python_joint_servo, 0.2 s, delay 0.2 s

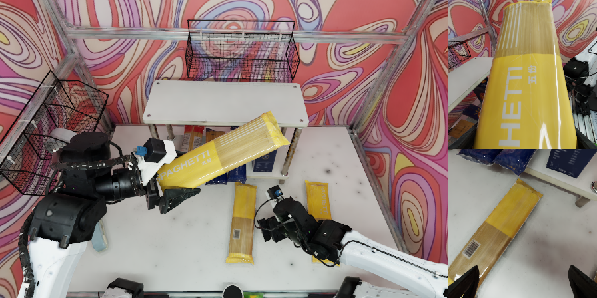R joints 50 64 37 -24 17 18, 231 -109 129, 62 28 -74, 41 -91 0, 93. L joints -13 56 82 -49 55 28, 184 121 443, 34 -91 -22, -94 -31 -14, 80. Camera -115 51 891, 63 -1 -78, 0 -100 1
right.servo_j([0.868, 1.112, 0.653, -0.423, 0.298, 0.322])
right.gripper.move(0.093)
left.servo_j([-0.225, 0.969, 1.432, -0.864, 0.952, 0.491])
left.gripper.move(0.080)

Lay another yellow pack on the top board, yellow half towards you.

right.servo_j([1.123, 1.649, 0.960, -0.561, 0.684, 1.061])
right.gripper.move(0.094)
left.servo_j([-0.599, 0.940, 1.439, -0.720, 0.176, 0.050])
left.gripper.move(0.060)
